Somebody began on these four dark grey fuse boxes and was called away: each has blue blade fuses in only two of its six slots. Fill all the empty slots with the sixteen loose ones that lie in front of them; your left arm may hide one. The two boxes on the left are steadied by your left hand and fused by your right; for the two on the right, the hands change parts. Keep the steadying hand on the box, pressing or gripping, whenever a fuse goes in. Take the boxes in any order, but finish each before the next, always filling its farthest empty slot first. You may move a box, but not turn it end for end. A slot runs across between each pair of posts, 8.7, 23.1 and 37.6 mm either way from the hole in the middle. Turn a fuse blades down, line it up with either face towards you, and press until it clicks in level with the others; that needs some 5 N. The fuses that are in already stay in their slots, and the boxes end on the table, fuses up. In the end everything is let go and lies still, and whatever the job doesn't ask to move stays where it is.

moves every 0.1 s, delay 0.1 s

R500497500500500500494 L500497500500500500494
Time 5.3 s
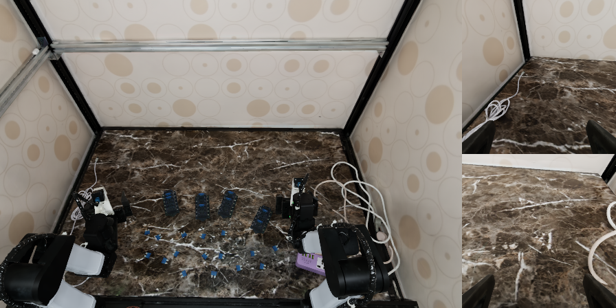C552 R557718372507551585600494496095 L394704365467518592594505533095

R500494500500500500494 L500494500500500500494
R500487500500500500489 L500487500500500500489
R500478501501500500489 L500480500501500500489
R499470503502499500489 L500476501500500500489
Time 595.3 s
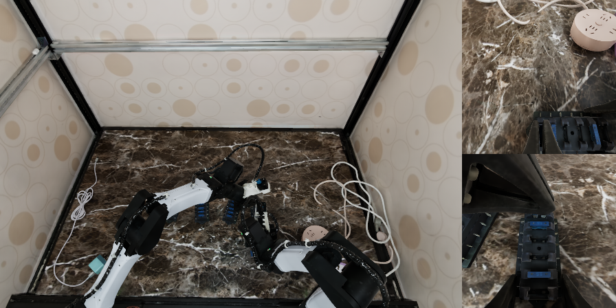C552 R524728348499569572600500501047 L524721368577564500503496400004

L493518498497498505500
L499505501500499501500
L499506501
L499506501
L498507501
L499507501
L499507501
L498506501
L498507501
L498506501
L499506501
L498506501
L498506500
L498506500
L498506500
L478549484490498515500
L458591467480496529500
L438616460476494539500
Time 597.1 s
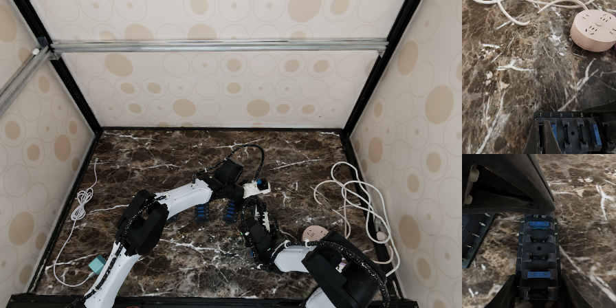C552 R525728348500569572600500500047 L525721368577563500503497400004

L419640454472491549500
L405653436466492556500
L392663419460493562500
L395651428464492559500
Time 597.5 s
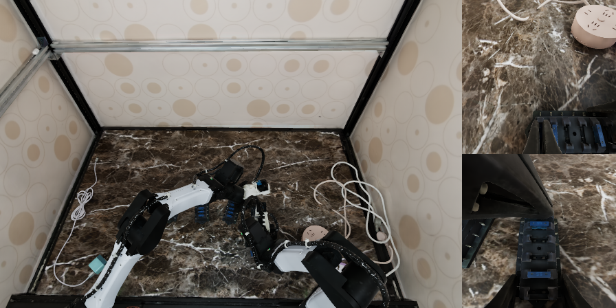C552 R525728348500569572600500500047 L525723368577564499503496400004

L500500500500500500500
L500500500500500500500
L499502500
L498504499
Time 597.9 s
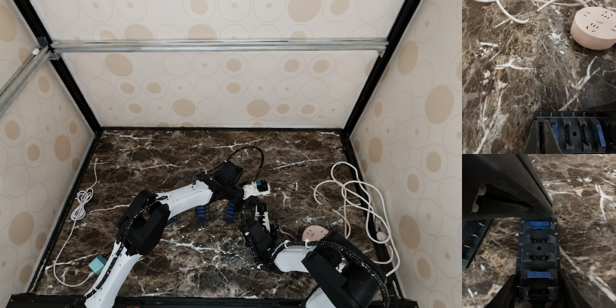C552 R525728348500569572600500500047 L525723368578563500502497400004

L497505499
L497505499
L497504499
L497504499
L498504499
L498504499498500502514
L497504499499500502506
L497504499
L498501498
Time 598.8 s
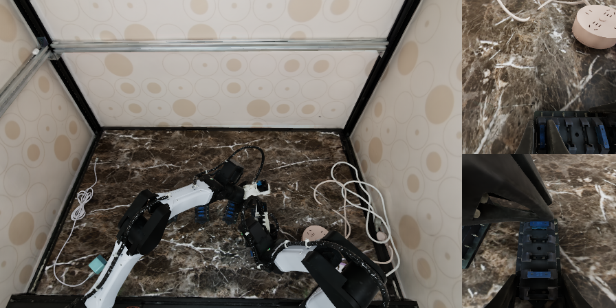C552 R525728348500569572600500500047 L525724368577564500503496400011

L498500498
L498500498
L499499498
L499498498
L500497498
L500491499500500499500
L501485500501500498500
L497479502502500497500
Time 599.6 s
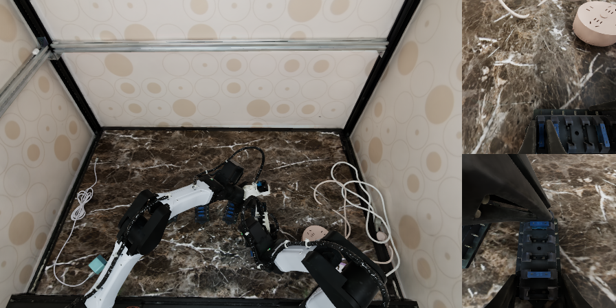C552 R525728348500569572600500500047 L524724368576565500503496400009

L492472504503500496500
L479468507504501495500
L468464509504501495500
L459462513504501494500
L457460517505501493500
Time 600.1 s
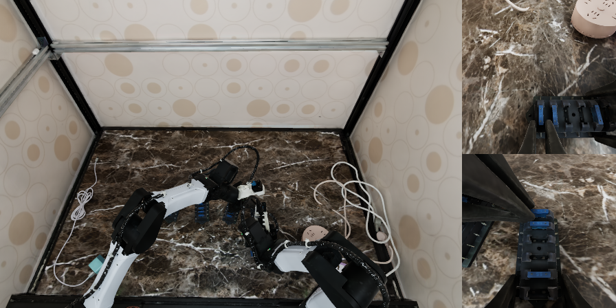C552 R524728348499569572600500501047 L517724368575566499504495400009

L469456516507502491500
L481454513509503490500
L496454507509504489500
L505455504509505489500
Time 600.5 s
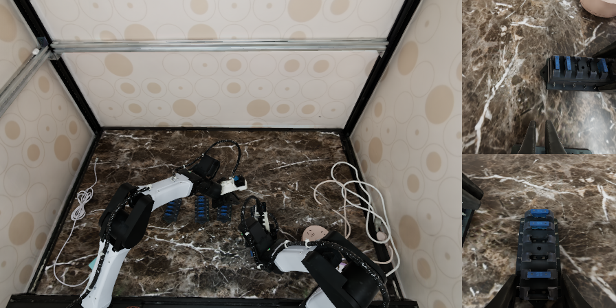C552 R524728348499569572600500501047 L503725373573568500507493401009

L509455503509504489500
L510455504509504490500
L510455504509503490500
L510455505508503490500
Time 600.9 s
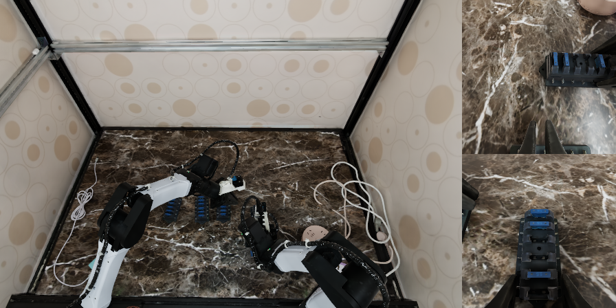C552 R524728348499569572600500501047 L503725372574568499505493400009

L509457505508503490500
L508467505507502492500
L506480505505501495500
L504494503503500498500
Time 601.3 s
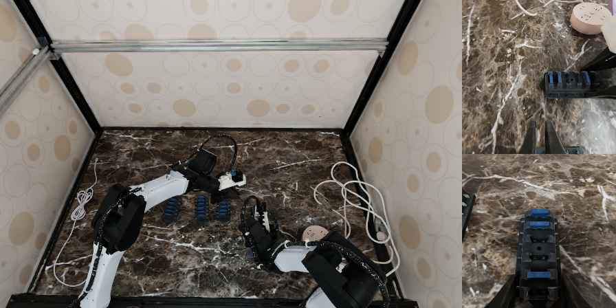C552 R524728348499569572600500501047 L505714373579562501503498400009

L501501503
L500502502
L499503502
L500503501
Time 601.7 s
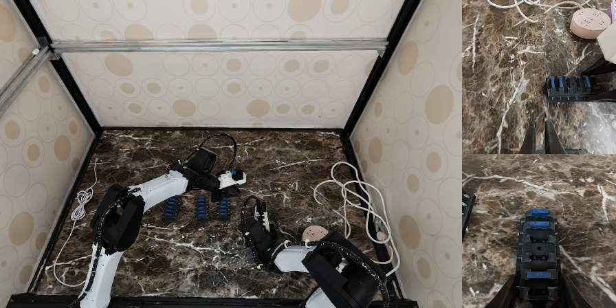C552 R524728348499569572600500501047 L505713373580560502502500400009

L500503501
L499503501
L499503501
L499503501
L500503501
L499503501
R501501500500500500519 L499503501499500500507
R501500500500500500519 L499503501499500500507
R499499501500500500512 L500503500
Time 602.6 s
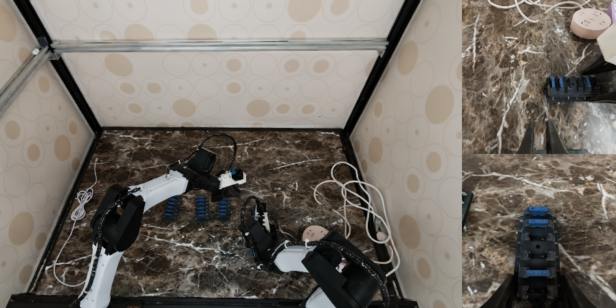C552 R525729348500570571600499501058 L505713374580560502502500400013

R496496503 L501503499
R494493506503499502500 L501503500
R494493506503500502500 L500503500
R494491504503500502500 L500502500
R495489502503500502500 L500502499
R495484497503500502500 L499500498497499500500
R495479493503500502500 L497499497495498499500
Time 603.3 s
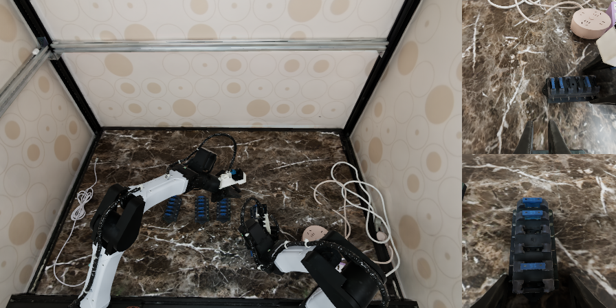C552 R526730346501571570600498501064 L505713374580560502502500400015

R496475490503500502500 L495497495492496498500
R499474489503502501500 L494495493490495497500
R503477489500498495500 L491493492488494496500
R506479490498494489500 L490488491488494496500
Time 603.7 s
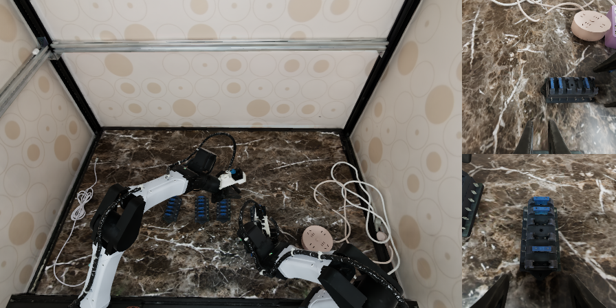C552 R524725342498572570600498504064 L505714373580560501506495400015

R510481492492483477500 L490481493489494495500
R512484492487472468500 L490475493490494494500
R514487491480461462500 L491472493491495493500
R517490488476454459500 L491473492490495493500
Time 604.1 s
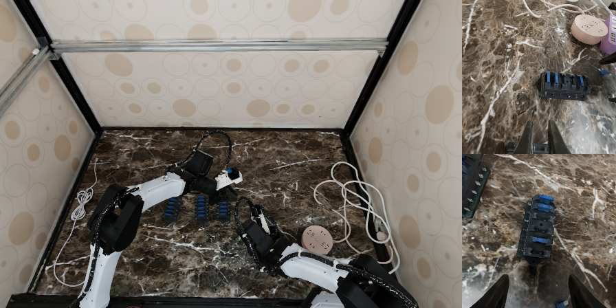C552 R526720340502578563596480522064 L502715371580559499512483402015

R518491485473448461500 L491475492490495493500
R517492482470444464500 L490476491489495494500
R517494480469441469500 L490476491489495494500
R515495479468439473500 L491476491490495494500
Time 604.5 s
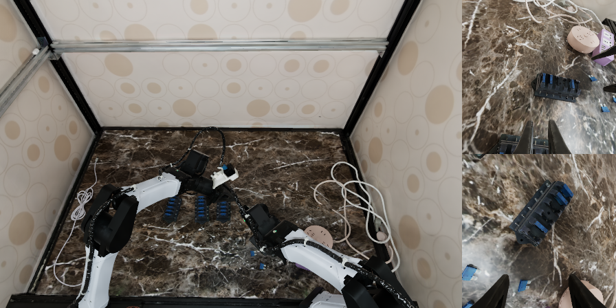C552 R531715339508589544564462566064 L500712370582556498517472405015

R515496478468437480500 L490476491490495494500
R514495478467436485500 L491477491489495494500
R513494478470438491500 L491477491489495494500
R511494477471439496500 L490477491489495494500
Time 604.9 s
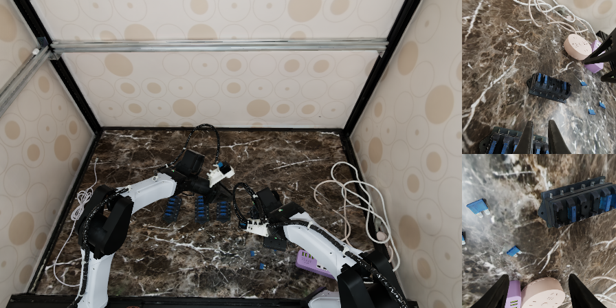C552 R537713338508597521512478597064 L498709368584554497521462410015

R508498478476449500500 L490477490489496494500
R506501480481459502500 L490476491490496494500
R502506483487472503500 L490477491490496494500
R500507487491482502500 L490478490490496495500
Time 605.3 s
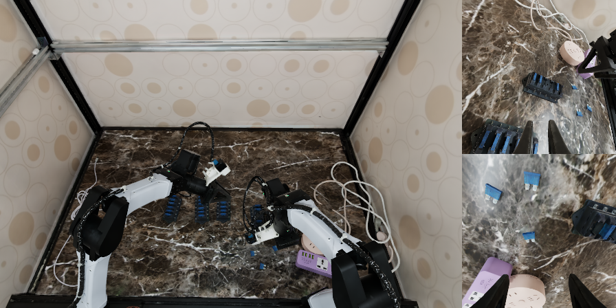C552 R539713336505600503468498595064 L496707367586551496525452416015

R500509490494490502500 L491479491491497495500
R501512491495494501500 L492480491492497495500
R501511492496497501500 L493482492494498496500
R501510493497498500500 L494484492495499496500
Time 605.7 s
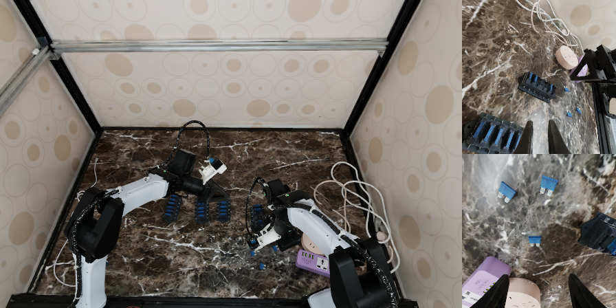C552 R539715335503600500458501591064 L494704366587549495527444422015

R501507494497499500500 L495485494498500497500
R501505493497499500500 L496486494499500497500
R501504493497499500500 L496487494
R502503492497499500500 L496487494
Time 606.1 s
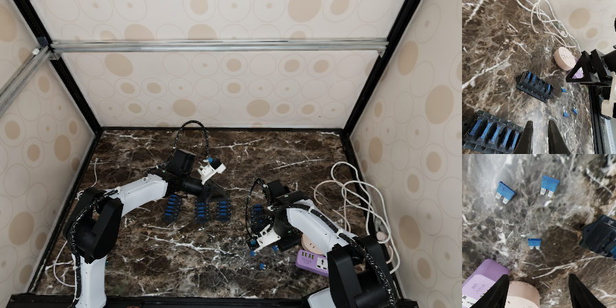C552 R539717335503600500458501591064 L494704365588548495527442424015

R502503492497499500500 L497488496
R502503492497499500500 L498492499
R501502493497499500500 L499498499
R501501495 L499503499
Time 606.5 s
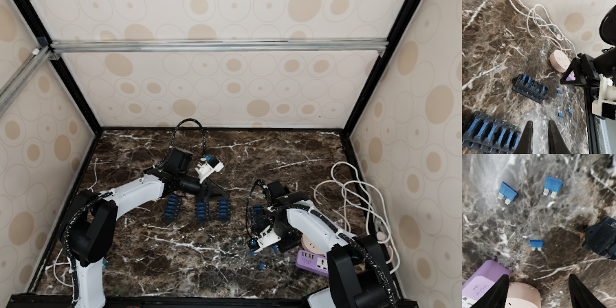C552 R539717334503600499457502590064 L493700364589546495526442423015

R501500496 L500503499
R501500496
R501500496
R501500497
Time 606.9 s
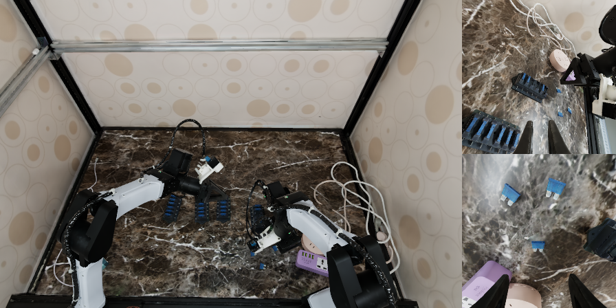C552 R539718333503600498457503590064 L493700364589546495526441423015

hold
hold
hold
hold
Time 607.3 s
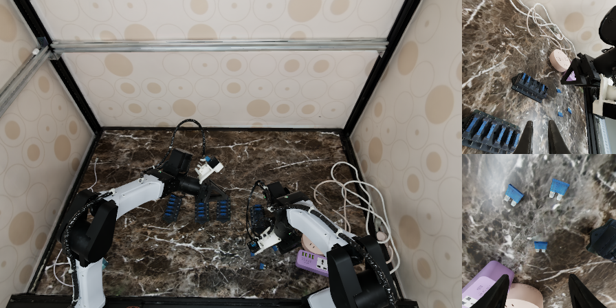C552 R539718333503600497457504590064 L493700364589546495526441423015

hold
R500502501501501501494
R500504502501501501494
R499508504503502501489
R497510509505502502489
R495514511507502502489
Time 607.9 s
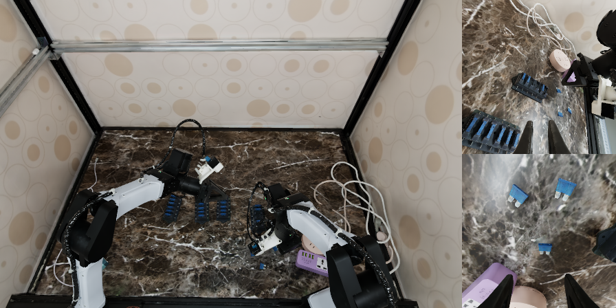C552 R540719332503600496457505590053 L493700364589546495526441423015

R495515513507502503489
R495516513507502502489
R495515513506502502491
R495512512505502502500
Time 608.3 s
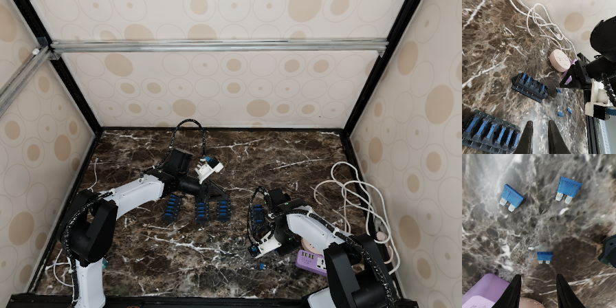C552 R540724332502600499458502591037 L493700364589546495526441423015

R495509511504502502500
R496505510504502501500
R496503509504502501500
R497502508503501501500
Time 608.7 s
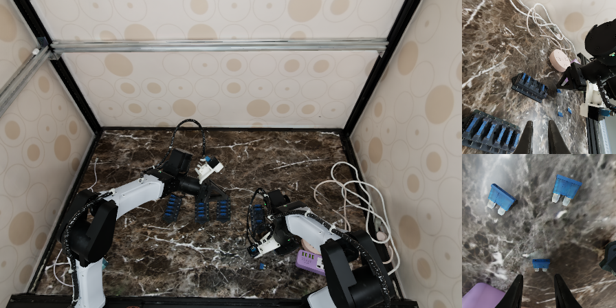C552 R539727333501600500458501591034 L493700364589546495526441423015

R497501507503501501500
R497501507
R498501506
R498501505
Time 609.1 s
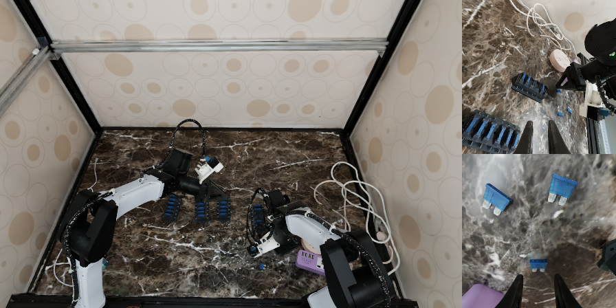C552 R539727333501600501459499591034 L493700364589546495526441423015

R499501503
R499500502
hold
hold
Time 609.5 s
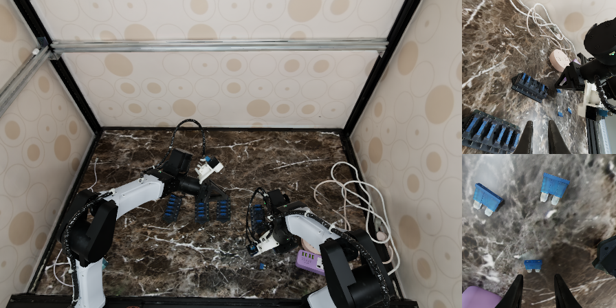C552 R539727334500600503459498591034 L493700364589546495526441423015

hold
R500502499499500499500
R501504499498500499500
R502507497496500498500
R503508495495500498500
R502507495496500498500
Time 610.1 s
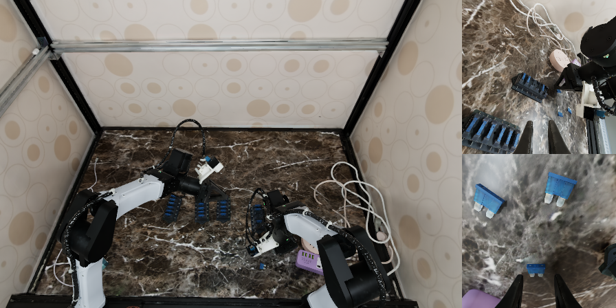C552 R539729334502600500460501591034 L493700364589546495526441423015

R502506496497500499500
R501503497
R501503497
R501503497
R501503497
R501503497
R501503497
R501503497
R501503497
R501503497
R501503497
R501503497
R501503497
R501503497
R501503497498499499494
R501503497498499499494
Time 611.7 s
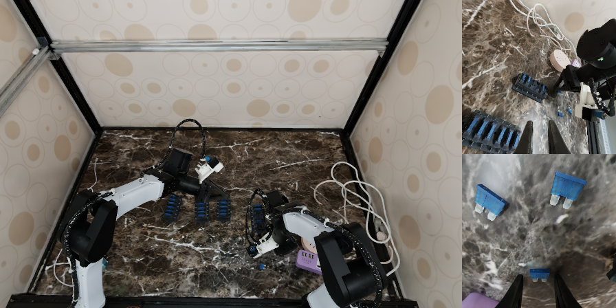C552 R539730333502600498460503591033 L493700364589546495526441423015

R501503496498499499489
R502503495497500499489
R503503494497500499489
R503503494497500499489
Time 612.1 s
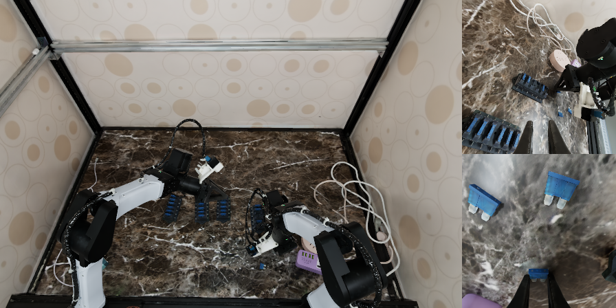C552 R539730334502600499460502591018 L493700364589546495526441423015

R503503493497499499491
R502503493497499499492
R502503493497500499495
R503503493497500499495
